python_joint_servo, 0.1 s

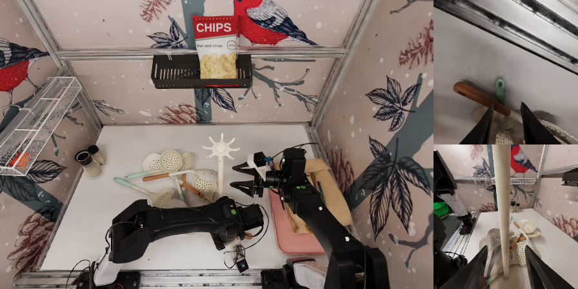R joints 7 68 40 4 -73 -22, 259 -115 260, 16 98 -11, 99 -16 -2, 59. L joints -73 122 97 -64 -3 83, 127 -90 59, 6 -1 -100, -40 92 -3, 40. Camera -113 -56 874, 64 0 -77, -1 -100 0
right.servo_j([0.124, 1.179, 0.696, 0.072, -1.274, -0.381])
right.gripper.move(0.059)
left.servo_j([-1.281, 2.128, 1.696, -1.112, -0.050, 1.448])
left.gripper.move(0.040)

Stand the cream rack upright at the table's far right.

right.servo_j([0.162, 1.204, 0.703, 0.117, -1.258, -0.347])
right.gripper.move(0.058)
left.servo_j([-1.280, 2.145, 1.669, -1.059, -0.050, 1.448])
left.gripper.move(0.039)
